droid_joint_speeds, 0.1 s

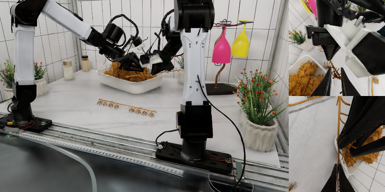R joints 21 110 86 -39 -28 -112, 400 -66 123, 20 57 -79, 57 59 57, 3. L joints -31 100 64 -1 31 37, 357 -21 148, 29 -80 -52, -95 -20 -23, 19. Camera -503 -342 385, 87 31 -37, 34 -94 -1

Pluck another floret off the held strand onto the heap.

[0.00, 0.00, 0.00, 0.00, 0.00, 0.00, 1.00, 0.28, 0.09, 0.21, -0.21, 0.12, 0.12, 1.00]
